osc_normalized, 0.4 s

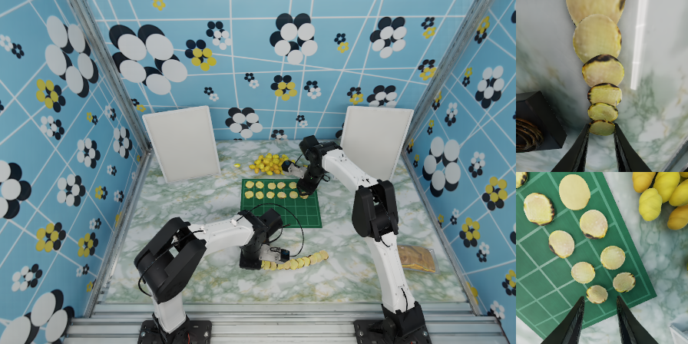R 476 -109 34, 11 15 -98, 86 -51 2, 42. L 205 90 13, -1 2 -100, -100 10 1, 32. Camera -114 62 882, 62 1 -78, 0 -100 -1

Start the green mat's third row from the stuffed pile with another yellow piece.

[-0.188, 0.135, 0.348, 0.081, -0.047, 0.069, -0.10, 0.148, 0.105, 0.224, -0.114, 0.008, 0.107, 0.54]
